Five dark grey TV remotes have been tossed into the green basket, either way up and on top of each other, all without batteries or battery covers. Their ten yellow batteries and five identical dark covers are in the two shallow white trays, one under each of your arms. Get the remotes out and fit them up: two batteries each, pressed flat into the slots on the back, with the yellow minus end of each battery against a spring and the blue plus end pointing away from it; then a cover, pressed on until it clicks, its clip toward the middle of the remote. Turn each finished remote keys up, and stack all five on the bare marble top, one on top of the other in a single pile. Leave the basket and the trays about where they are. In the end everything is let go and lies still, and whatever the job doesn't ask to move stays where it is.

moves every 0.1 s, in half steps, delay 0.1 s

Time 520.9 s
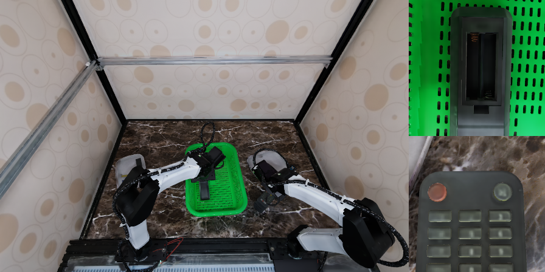C550 R586701341543582538566501425048 L500703355499593537599497511063

L506556502
R502502498498500500527 L510562505498502500500
R502502498498500500527 L512566507
R502502498498500500524 L511558509498502502500
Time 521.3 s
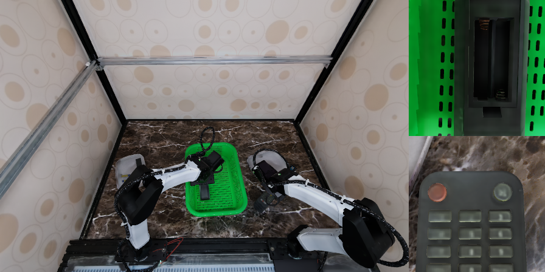C550 R586701341543582538566501425073 L499711354499594535599497511063

L512552507
R498492496 L510542507498502502500
R494482496 L508536507
R485460489500500502500 L508530505
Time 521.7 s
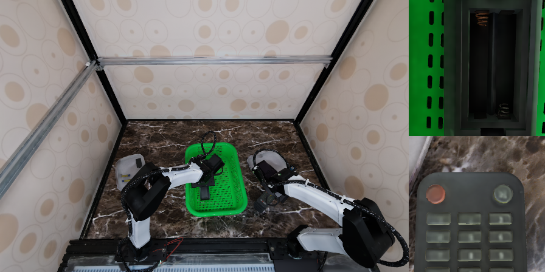C550 R587701341543582538566500425073 L500716354498594534599498511063

R475442486 L506524504
R475440488 L504520502
R481446483 L502520500498502504500
R488454477 L500518500
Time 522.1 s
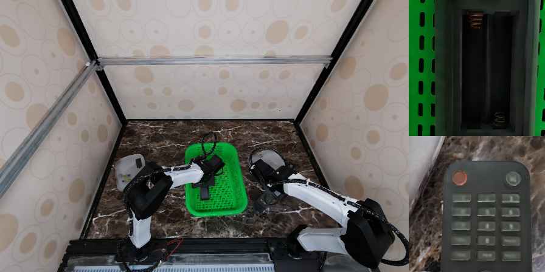C550 R582695340541582539567502426073 L500717355499594534599498511063

R488456477 L500518500
R489458483 L500518500
R493464485 L502516500
R497470488 L502514500
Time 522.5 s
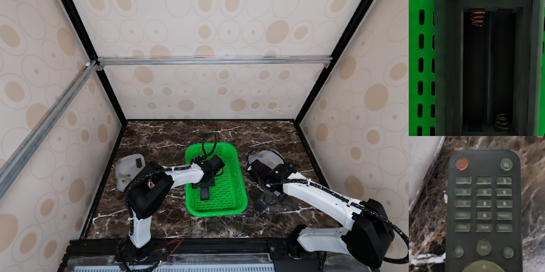C550 R580691337542582539567501425073 L500719354497594533599499511063

R495472488 L504506502
R495472490 L504502502
R491470489 L504502502
R493472491 L504502502
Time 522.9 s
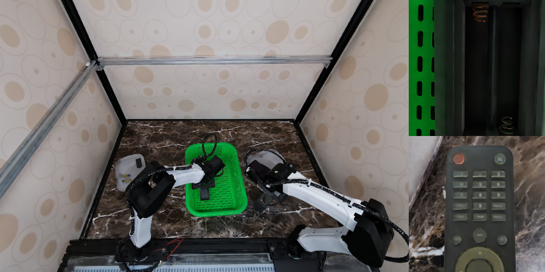C550 R579689336542582538566501425073 L500719354497594533599500511063

R496478494 L504502502
R500484496 L504502502
R502486496 L504502502
R500486498 L504502502
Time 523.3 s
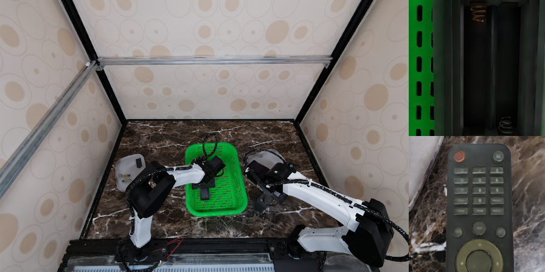C550 R578688335542582538566501425073 L500719354496594533599500510063

R500486498 L502502502
R498488500
R500492500
hold
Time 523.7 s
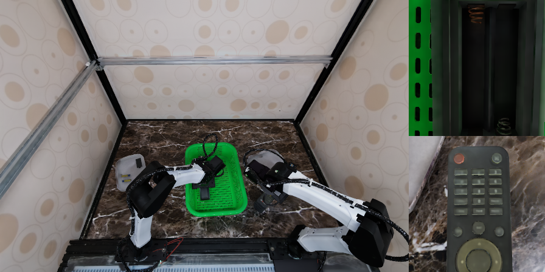C550 R578686335542582538566502425073 L500719354496594534599500510063

hold
hold
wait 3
L500502500
L500502500500500498460
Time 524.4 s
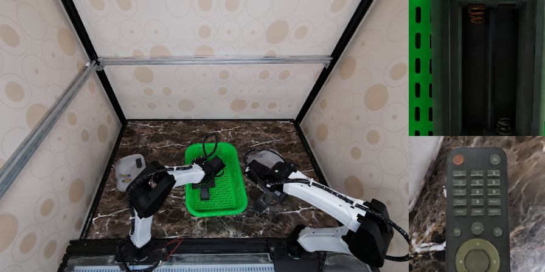C550 R578686335542582538566501425073 L500719354496594534599500510063

L500502500500500498460
L498502498498500500460
L498502498498500500460
L498502498498500500460
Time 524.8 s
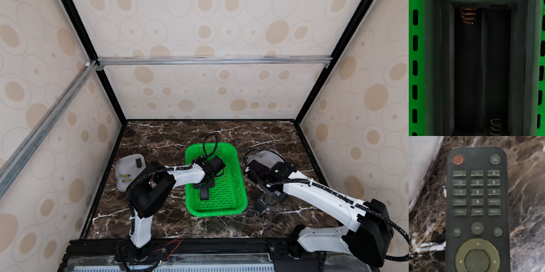C550 R578686335542582538566501425073 L500719355497594534599500510047

L498502498
L498502496
L498502496
hold
L498502498
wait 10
L498490498
L498478498
L498468498
L500456500
L500428500502498498490
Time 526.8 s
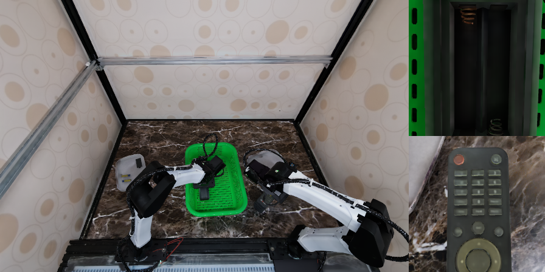C550 R578686335542582538566502425073 L500719354497594533600500510047

L502402502504498496490
L502366506509498493490
L505338512515498491490
L501324510515498491490
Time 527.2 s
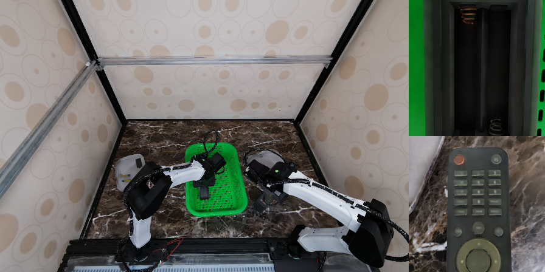C550 R578686335542582538566502425073 L501709354498595531600499509047

L496328506513498493490
L468348494508502499490
L447366482504504502490
L422396472502508504490
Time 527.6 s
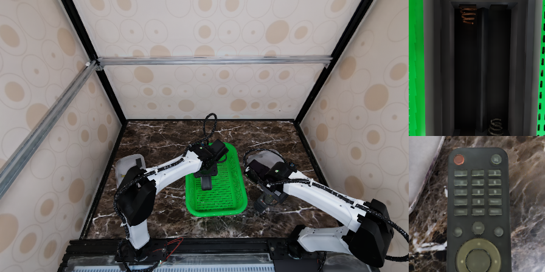C550 R578686335542582538566502425073 L501690354501594533600496508047

L408416473502510504490
L410432473502512502490
L408454469502514504490
L408466467502516504490
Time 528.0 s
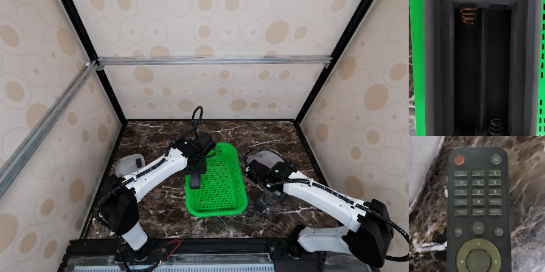C550 R578686335542582538566502425073 L488682351501595531600498504047

L406470469502516502490
L429468479506514500490
L431466481508514499490
L429470479508516499490
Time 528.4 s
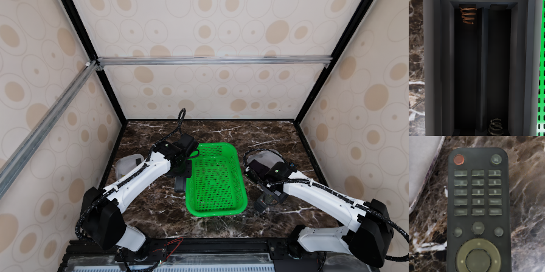C550 R578686335542582538566502425073 L475682347501596527600499499047

L418472474506518498490
L433470481508514501490
L435470479508516501490
L432476477508518501490
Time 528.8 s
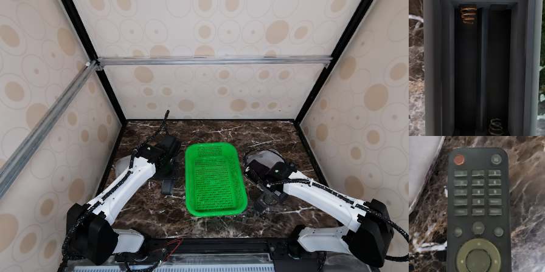C550 R578686335542582538566502425073 L464681344503596527600499494047

L416480472508518501490
L435476477510516501490
L445492480510520501490
L447510480510524501490
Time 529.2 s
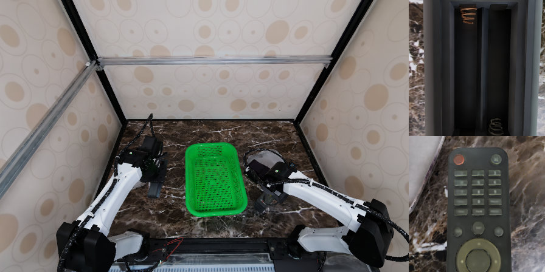C550 R578686335542582538566502425073 L452681340504596526599498490047

L451514482508520501490
L466524496514520501490
L485536509518524501490
L491548511518522499490
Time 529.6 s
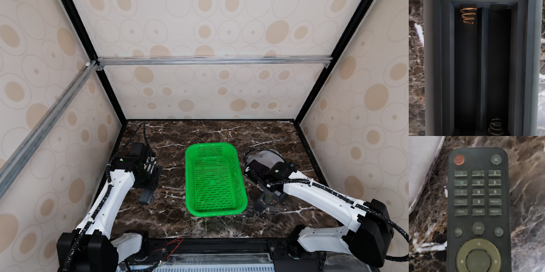C550 R578686335542582538566502425073 L445690336507597522598497482047

L491552517520518501490
L496550528524516500490
L500554532526516500490
L500526534526512500490
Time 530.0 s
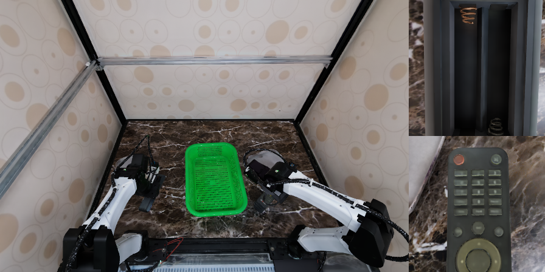C550 R578686335542582538566502425073 L444705333509597521597497474047

L499524538526510502490
L499522540524508502490
L498530534520506501490
L498520530518504501490
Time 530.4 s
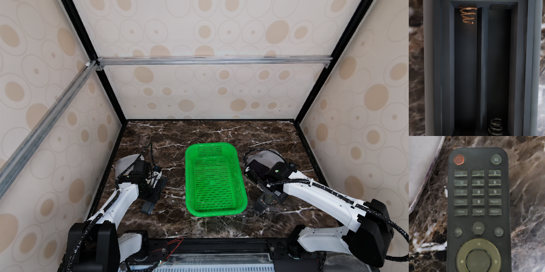C550 R578686335542582539566502425073 L444713334510597523595498470047

L498510534520504499490
L498504534520502499490
L498504530518502499490
L498500528516500501490
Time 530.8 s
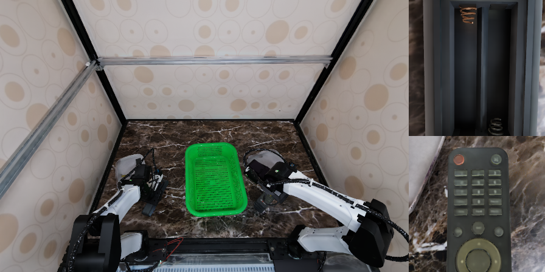C550 R578686335542582539566502425073 L444718334511596525595498468047

L498494528514500501490
L498492526514500501490
L498496522512500501490
L499500518510500501490
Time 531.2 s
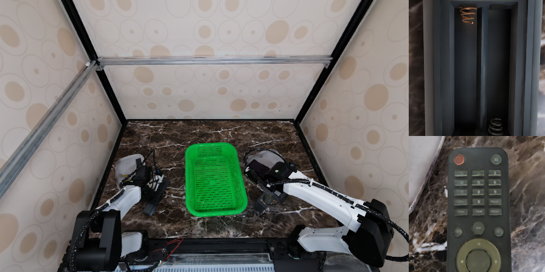C550 R578686335542582539566502425073 L444720336511595528595499468047

L497500516508500501490
L497500510506500500490
L496498506
L496496502
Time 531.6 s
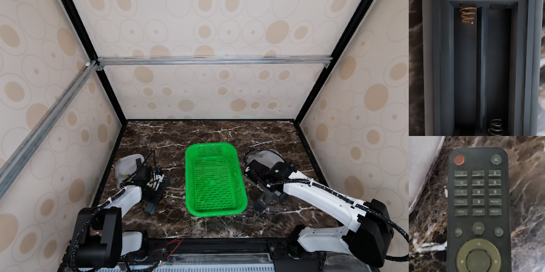C550 R578686335542582539566502425073 L445721338511595530594499467047

L496496500
L496494500
L496494500
L496494498
L496494498
L496494500
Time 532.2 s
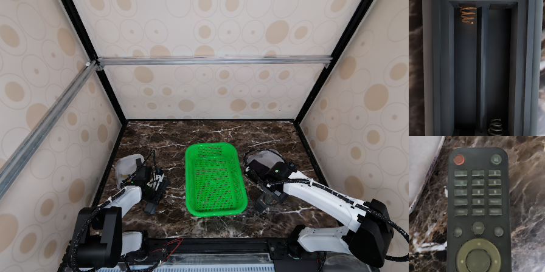C550 R578686335542582539566502425073 L444721338511595530594499467047

L498494502
L498496504
L500496504
L500496506
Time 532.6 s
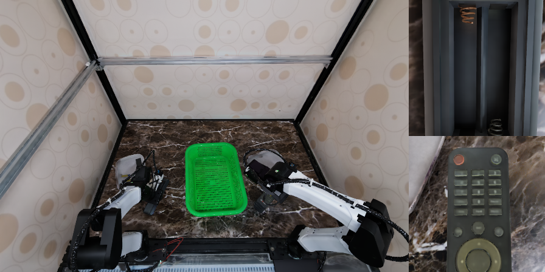C550 R578686335542582539566502425073 L444721337511595530595499467047

L500496506
L500496506
L500496506
L500496506
L502498506
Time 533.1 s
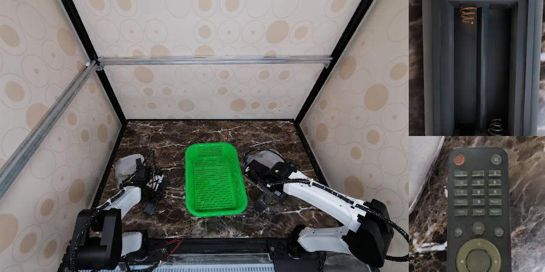C550 R578686335542582539566502425073 L444721337511595530595500468047

L502498506
L502498506
L500498506
L500498506
L500498504
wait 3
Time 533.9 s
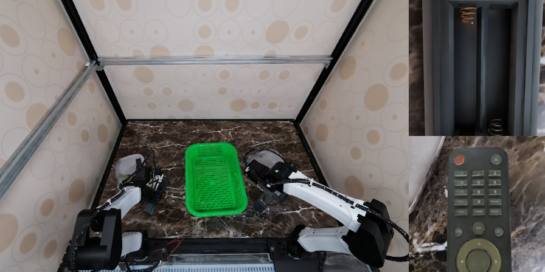C550 R578686335542582539566502425073 L444720338511595531595500468047

L500500502502500500519
L500500502502500500519
L500500500500500500517
hold
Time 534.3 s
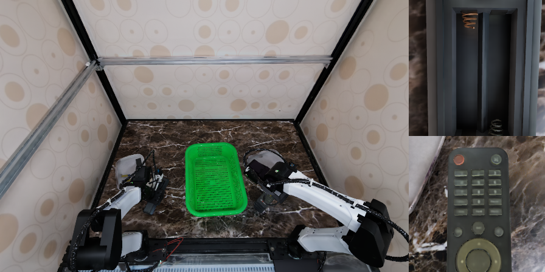C550 R578686335542582539566502425073 L444720338511594532595500468065

L500502496
L500502496
L500490496
L500478496
L500472496
L500470500
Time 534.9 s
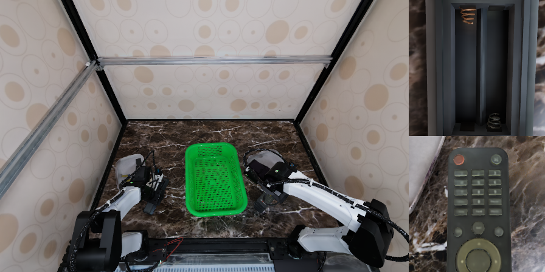C550 R578686335542582539566502425073 L444718338511594532595500468065

L500464498
L498458494
L496444496
L494436494496502502500
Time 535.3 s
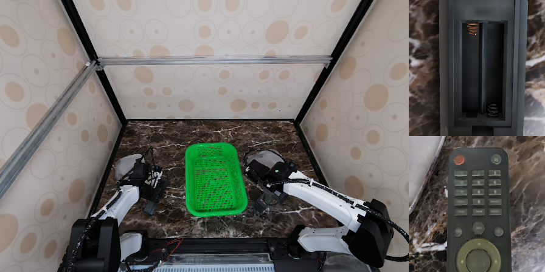C550 R578686335542582539566502425073 L444712339511594533595501468065

L484444495492510505500
L472456496489518509500
L454474501487530515500
L445488506485540519500
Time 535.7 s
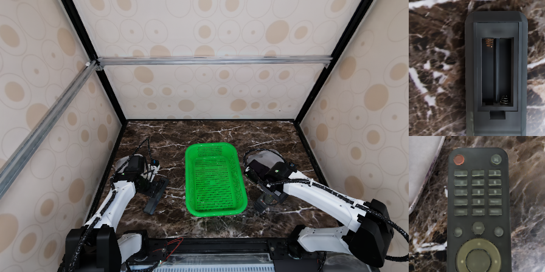C550 R578686335542582539566502425073 L440702341508594533593504464065

L439496512482550521461
L437498515484558521461
L435496517487562519478
L435496517487562517500
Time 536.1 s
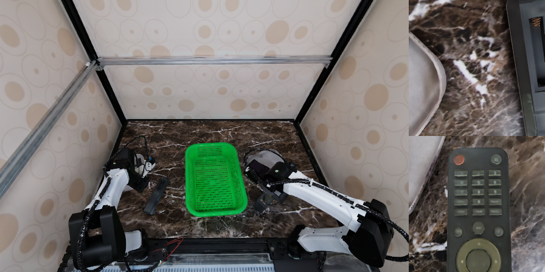C550 R578686335542582539566502425073 L429701345505597525583510445027

L434496519485564515500
L436498519485564513500
L435498517483566511500
L435500513483564511500
